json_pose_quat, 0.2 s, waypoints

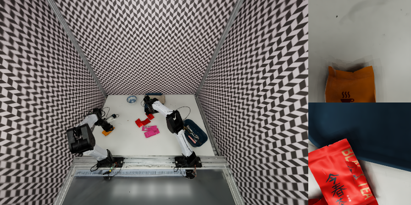R 426 -16 71, 24 6 -97, 27 -96 1, 71. L 281 376 58, 14 -15 -98, -68 -73 1, 78. Camera -112 -53 899, 63 1 -78, 0 -100 -1
{"right": {"position": [0.426, -0.016, 0.071], "rotation": [0.011, -0.982, -0.137, -0.126], "gripper": 0.071}, "left": {"position": [0.281, 0.376, 0.058], "rotation": [0.043, 0.926, -0.363, 0.092], "gripper": 0.078}}

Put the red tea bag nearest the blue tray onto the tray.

{"right": {"position": [0.416, -0.008, 0.074], "rotation": [0.015, -0.982, -0.130, -0.139], "gripper": 0.072}, "left": {"rotation": [0.044, 0.926, -0.363, 0.091]}}
